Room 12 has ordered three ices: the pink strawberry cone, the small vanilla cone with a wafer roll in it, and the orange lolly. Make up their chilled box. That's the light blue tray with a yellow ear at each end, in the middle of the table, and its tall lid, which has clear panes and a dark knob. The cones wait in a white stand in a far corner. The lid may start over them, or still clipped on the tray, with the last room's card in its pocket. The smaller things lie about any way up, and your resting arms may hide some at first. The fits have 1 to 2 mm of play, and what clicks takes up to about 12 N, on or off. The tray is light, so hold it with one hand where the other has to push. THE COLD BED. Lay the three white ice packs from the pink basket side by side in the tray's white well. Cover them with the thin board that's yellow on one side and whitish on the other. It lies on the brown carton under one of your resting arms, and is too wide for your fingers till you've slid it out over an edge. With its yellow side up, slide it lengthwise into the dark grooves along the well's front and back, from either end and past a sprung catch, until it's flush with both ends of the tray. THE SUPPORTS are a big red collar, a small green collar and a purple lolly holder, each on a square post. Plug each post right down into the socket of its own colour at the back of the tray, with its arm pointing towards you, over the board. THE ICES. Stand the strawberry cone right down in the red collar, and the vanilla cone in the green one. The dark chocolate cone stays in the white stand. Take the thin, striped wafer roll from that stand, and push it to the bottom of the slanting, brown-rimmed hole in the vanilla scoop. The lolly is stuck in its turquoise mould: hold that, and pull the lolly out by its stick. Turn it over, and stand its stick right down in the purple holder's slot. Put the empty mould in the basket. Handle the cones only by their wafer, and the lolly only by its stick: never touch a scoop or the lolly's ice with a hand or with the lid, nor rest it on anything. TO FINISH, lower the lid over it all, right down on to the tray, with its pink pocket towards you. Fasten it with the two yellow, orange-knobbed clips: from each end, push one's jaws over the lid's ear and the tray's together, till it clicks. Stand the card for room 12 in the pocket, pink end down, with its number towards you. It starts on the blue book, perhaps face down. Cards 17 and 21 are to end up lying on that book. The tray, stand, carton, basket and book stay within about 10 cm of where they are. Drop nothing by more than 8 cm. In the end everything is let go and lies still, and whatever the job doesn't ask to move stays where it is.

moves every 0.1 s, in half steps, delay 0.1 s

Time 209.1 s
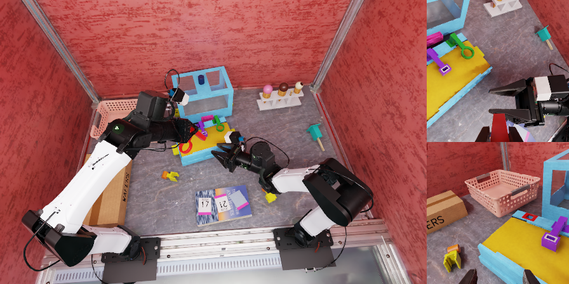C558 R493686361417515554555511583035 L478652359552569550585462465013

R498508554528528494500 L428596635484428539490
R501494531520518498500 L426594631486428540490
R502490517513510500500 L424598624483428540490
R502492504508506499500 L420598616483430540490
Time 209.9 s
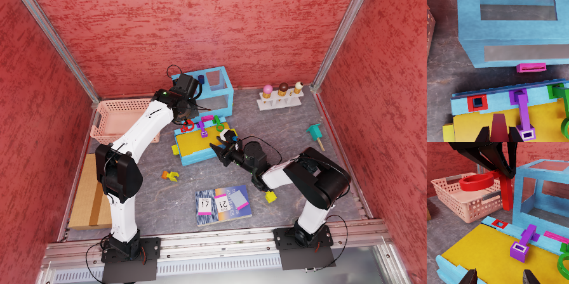C558 R493686368424511564564500576035 L466679395498585553597489521014

L461556504495478516490
R501506498 L468536498496486512490
R501508498 L473528496497490510490
R501508498 L474518497497492510490
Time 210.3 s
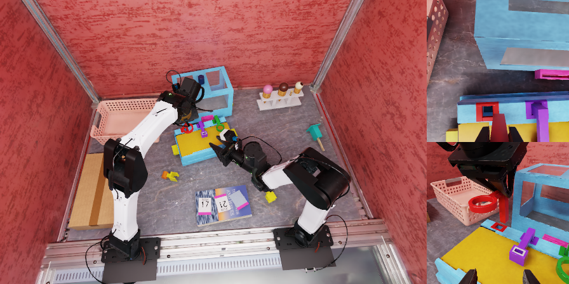C558 R493685368424509565565499576035 L464685397490586551596494528014

R501508498 L475518496497492510490
R500506497 L474520494497492510490
R501506498 L475520496495492509490
R501508498 L478516495495492509490
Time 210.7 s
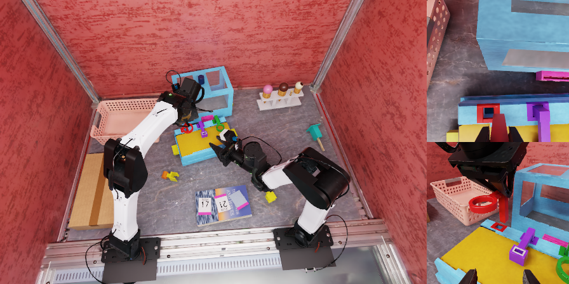C558 R493686368424509565565499576035 L463686397488585551595496529014

R501506498 L484510498498494506490
R501506498 L491510495496498505490
R501504498 L497510495
R501504498 L498510496
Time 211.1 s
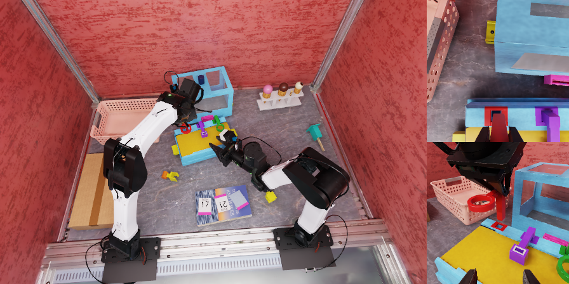C558 R493686368424510565565500576035 L461686397485585551595497532014

L500510497
L500508497
hold
hold
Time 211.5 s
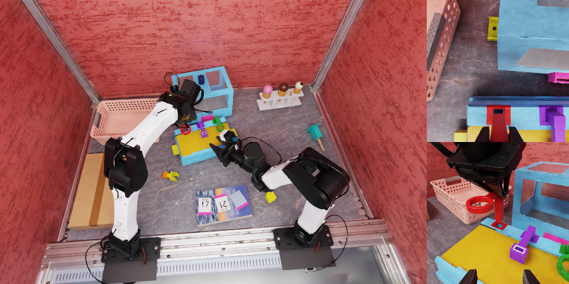C558 R493686368424510565565500576035 L461688397485586549595499532014

hold
L500504500497502498490
L499508502494502498490
L500512503494502498490
L506516502495502496490
L510504503
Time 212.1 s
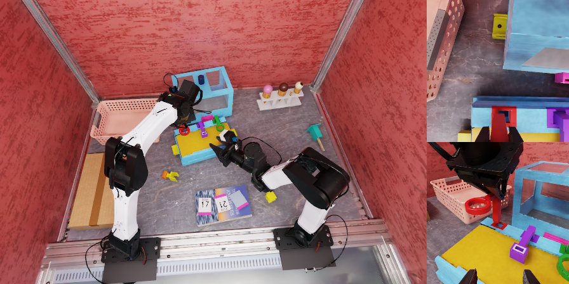C558 R493686368424510565565500576035 L459690397483587546594501533014

L513496503501504496490
L513500503501504496490
L513504503501504496490
L512510504501504496490
L512514504501504496490
L513514506501504496490
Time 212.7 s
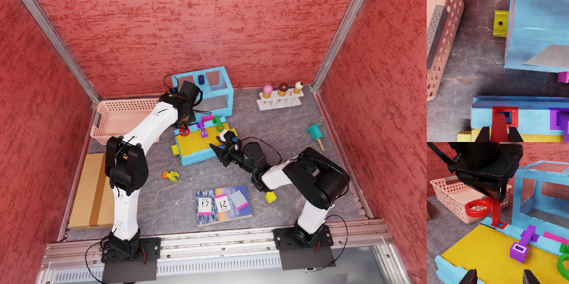C558 R493687368424510565565500576035 L459691396483587546594501533014

L514518508501504496490
L513518506501504496490
L512518504501504496490
L512520504499504494490
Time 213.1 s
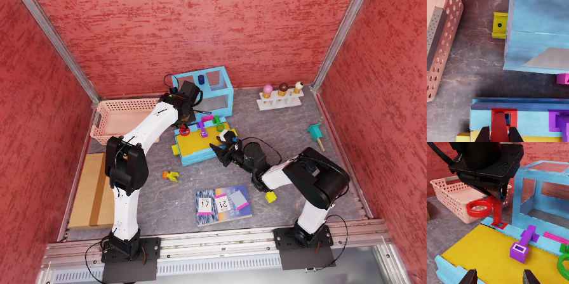C558 R493687368424510565565500576035 L459691397483587547594501533014

L513518503498504496490
L513518503498504496490
L513518503498504496490
L512518502498504496490
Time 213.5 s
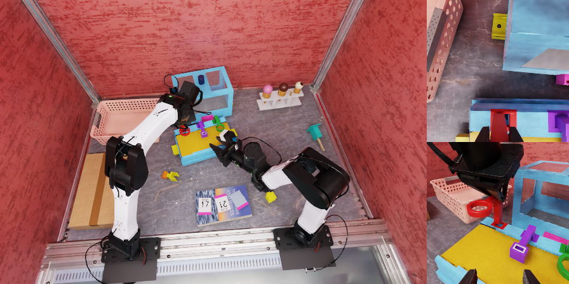C558 R493687368424510565565500576035 L459691397483586548594500533014

L510518500498504496490
L510518500495504496490
L510518500495504496490
L510518500495502496490
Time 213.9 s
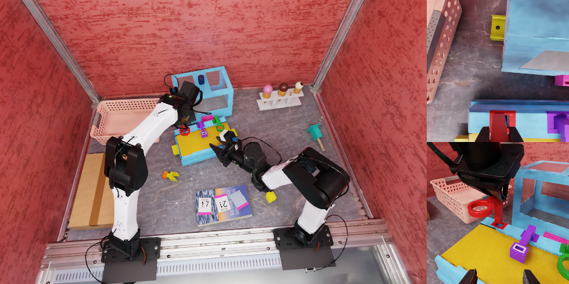C558 R493687368424510565565500576035 L459691398484586549595500532014

L508518499
L508518499
L508516499
L508516499
L508516499
L508516499
L508516499
L508516499
L508518499
L508516499
L508508499
L508500499
L508490499
L508482496
L507476495
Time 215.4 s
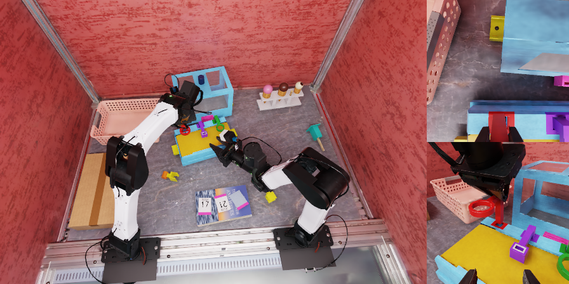C558 R493687368424510565565500576035 L460691398484586548595500532014

L506468492
L505468491
L502470491
L499470492
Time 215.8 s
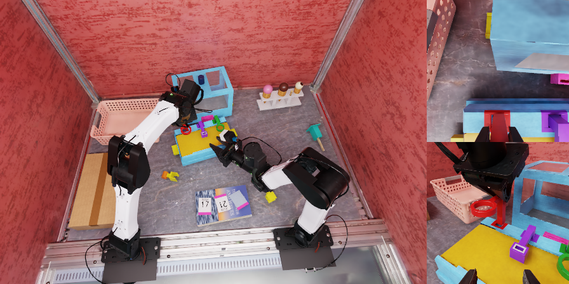C558 R493687368424510565565500576035 L461691398486587546595499531014

L498468493
L498466496
L498462499
L498464499
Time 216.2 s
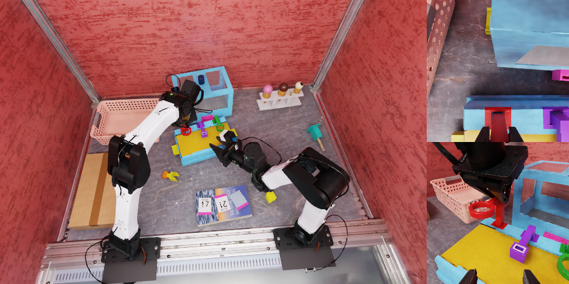C558 R493687368424510565565500576035 L461691397486588545595500531014

L498470499
L498478499
L498482499
L497482500
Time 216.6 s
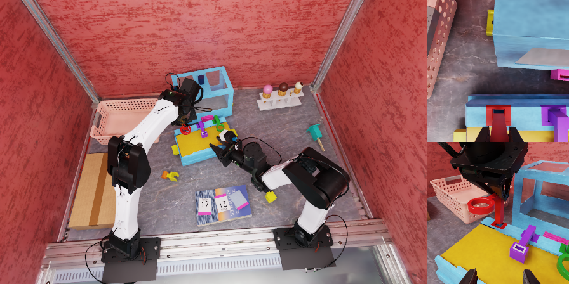C558 R493687368424510565565500576035 L461690397486588544595500531014

L498482503506500499490
L498482503506500499490
L498484503506500499490
L499488502
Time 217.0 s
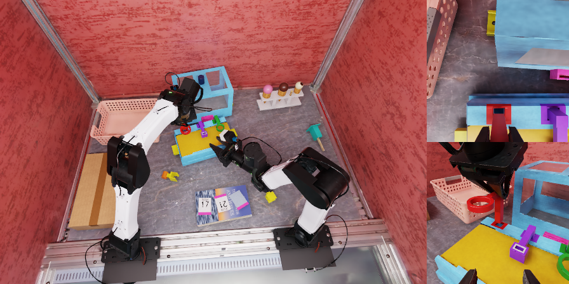C558 R493687368424510565565500576035 L461688397486588545595499531014

L498496503
hold
L500506503
L500508500
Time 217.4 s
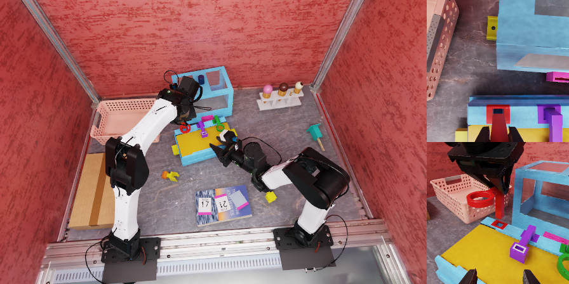C558 R493687368424510565565500576035 L460686397486587547595498531014

L500508500
L498508499
L500508497
L500508497
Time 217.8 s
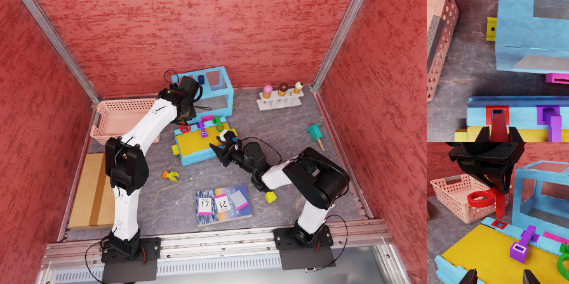C558 R493687368424510565565500576035 L460687397486587547595498531014

L500506500
L500504500
hold
L500508500
L500510500500500503490
L500516500
L499518502
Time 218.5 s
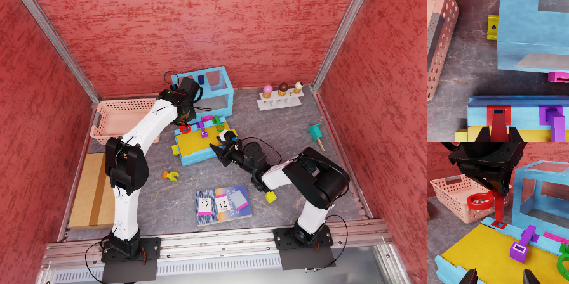C558 R493687368424510565565500576035 L460688397485587547595499531014

L500510503
L500502503
L502496504
L500498503
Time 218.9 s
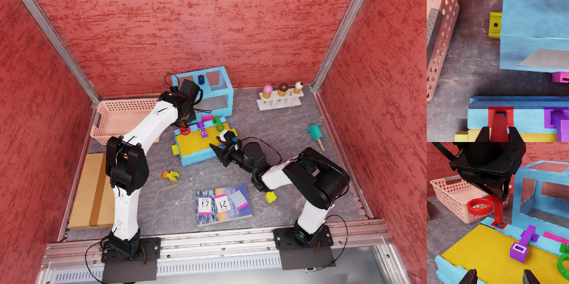C558 R493687368424510565565500576035 L460690397485587547595500532014

hold
hold
hold
hold
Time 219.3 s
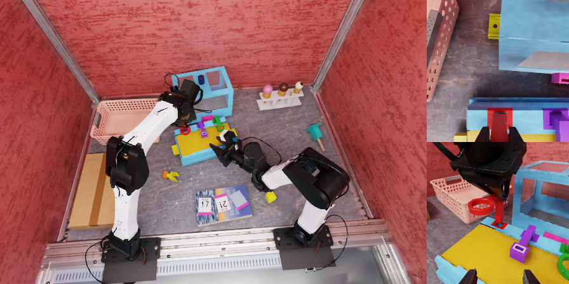C558 R493687368424510565565500576035 L460690398485587547595499532014

L504500495
L506502492500502497490
L506500492
L507494495
L505496497
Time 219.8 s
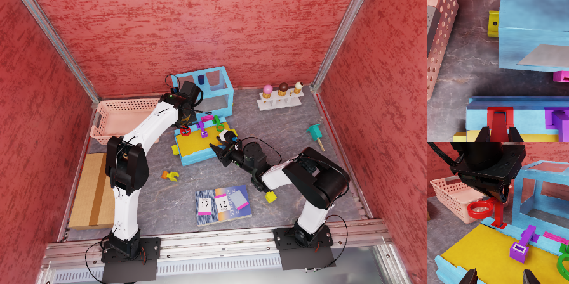C558 R493687368424510565565500576035 L460691397485587547595500531014

L505500497
L504506498
L503508500
L499508502
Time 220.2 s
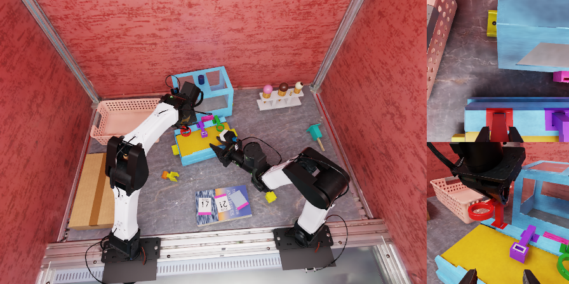C558 R493687368424510565565500576035 L460692397485587547595499531014

L500508503
L502506501
L503502502
hold
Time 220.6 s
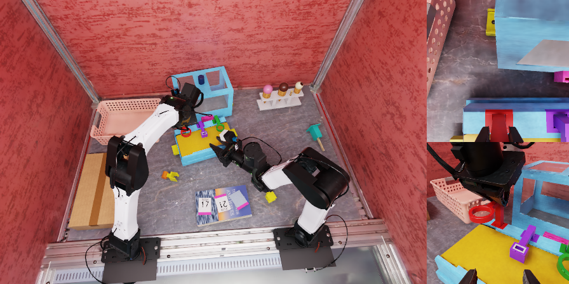C558 R493687368424510565565500576035 L460693397485587547595499531014

hold
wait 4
L504508501
L502514501
L502520501
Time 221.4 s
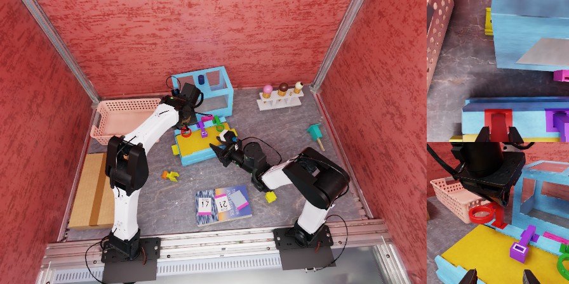C558 R493687368424510565565500576035 L461694397486587547595499530014

L502524501
L502522501
L502520501
L502522501
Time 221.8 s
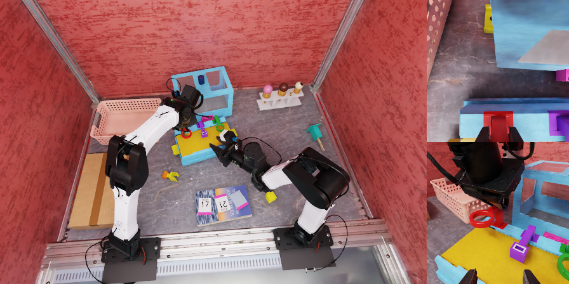C558 R493687368424510565565500576035 L461696397486587547595499530014

L502518501
L502514501
L502510501
L502506501
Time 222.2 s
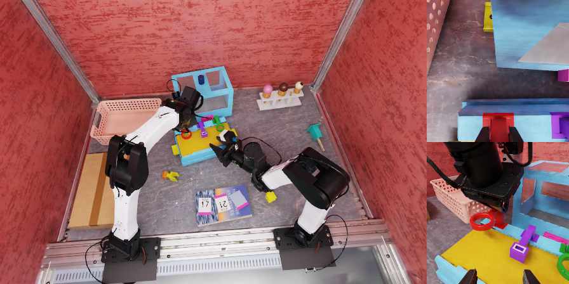C558 R493687368424510565565500576035 L461697397486587547595499530014

L503502500
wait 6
L502500501
L502496501
L502496501500500500517
L502498501500500500517
L502498501500500500514
hold
hold
